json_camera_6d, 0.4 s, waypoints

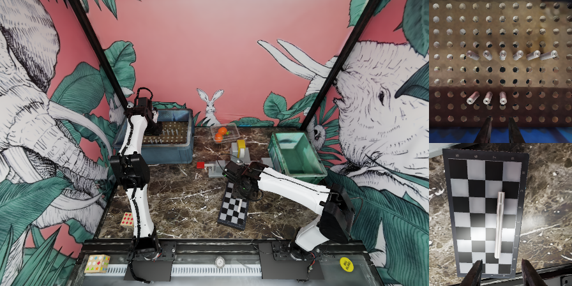R 130 236 782, 4 51 86, 97 19 -16, 42. L -312 -52 937, -2 27 96, 100 -1 2, 19. Camera 879, 0 -64 -77
{"right": {"position": [0.130, 0.236, 0.782], "rotation": [0.242, -0.836, 0.492, 0.970, 0.188, -0.157], "gripper": 0.042}, "left": {"position": [-0.312, -0.052, 0.937], "rotation": [-0.016, -0.962, 0.271, 1.000, -0.010, 0.023], "gripper": 0.019}}

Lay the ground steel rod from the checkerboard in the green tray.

{"right": {"position": [0.121, 0.246, 0.790], "rotation": [0.277, -0.820, 0.500, 0.961, 0.224, -0.164], "gripper": 0.043}, "left": {"position": [-0.309, -0.038, 0.952], "rotation": [-0.019, -0.945, 0.327, 1.000, -0.014, 0.016], "gripper": 0.020}}
